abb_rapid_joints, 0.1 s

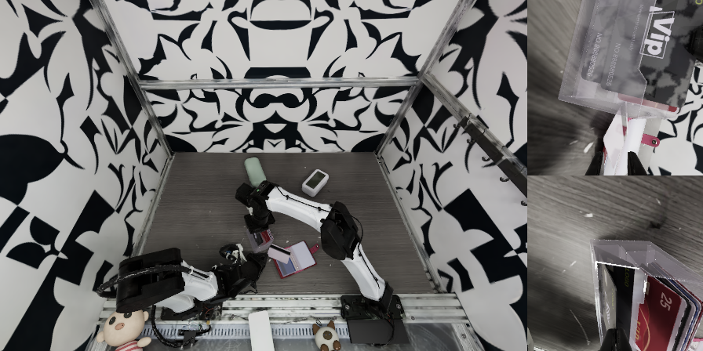R joints 55 133 118 -73 -6 32, 254 86 77, -6 10 -99, 38 -92 -12, 1. L joints -70 80 6 40 -27 -107, 161 60 41, 66 -55 -52, 40 -33 85, 17. Camera -122 64 896, 62 0 -78, 0 -100 0
T_ROB_R: MoveAbsJ [54.7,132.8,118.3,-72.7,-5.9,32.0], vmax, fine, tool0;
T_ROB_R: g_MoveTo 0.6;
T_ROB_L: MoveAbsJ [-69.6,79.6,6.3,40.3,-27.4,-107.4], vmax, fine, tool0;
T_ROB_L: g_MoveTo 16.8;

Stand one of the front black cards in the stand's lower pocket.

T_ROB_R: MoveAbsJ [54.8,132.9,117.5,-71.6,-6.0,32.0], vmax, fine, tool0;
T_ROB_R: g_MoveTo 0.0;
T_ROB_L: g_MoveTo 16.4;
